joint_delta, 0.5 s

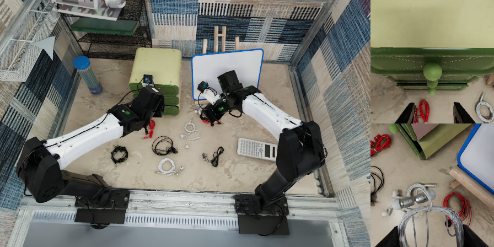R joints 24 94 71 -38 -19 -21, 341 -90 133, 25 48 -84, 79 -61 -12, 69. L joints -41 77 57 -23 -30 -25, 340 130 196, 79 -3 -62, -4 -100 0, 40. Camera -144 -7 907, 48 1 -88, 3 -100 1

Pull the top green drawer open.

R502493496504497498497 L500500500500500500499
